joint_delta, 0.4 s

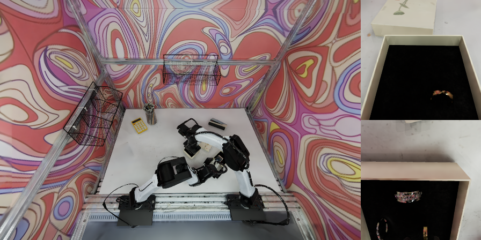R joints 45 125 98 -63 -1 92, 295 -13 49, -1 1 -100, -73 -68 0, 20. L joints -73 131 60 45 -21 -10, 223 -188 12, 60 -68 -42, -75 -66 0, 82. Camera -112 67 907, 63 -1 -78, -1 -100 0

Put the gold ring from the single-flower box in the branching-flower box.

R500500490504503505501 L501501500497500501497
